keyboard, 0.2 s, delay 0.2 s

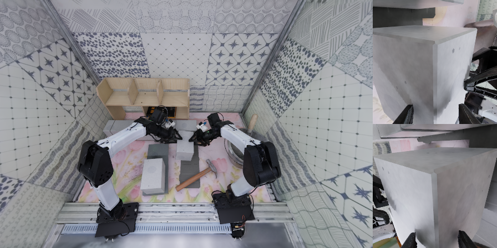R 40 648 383, -78 62 -2, 62 78 -4, 40. L -51 633 388, 74 67 -1, 67 -74 -3, 44. Camera 804, 0 78 63, 100 0 0

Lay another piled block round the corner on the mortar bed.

R> d7 f10 w5 e1 x3 L> d8 f12 x6
